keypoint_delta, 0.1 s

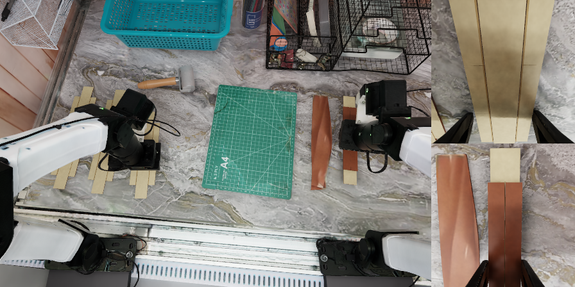R 309 681 274, 7 93 36, 99 -1 -15, 33. L -213 708 219, 0 100 1, 100 0 0, 68. Camera 721, -3 93 36, 100 4 0

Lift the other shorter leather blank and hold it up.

R499521499529499498464500509 L500500500459500501540500500
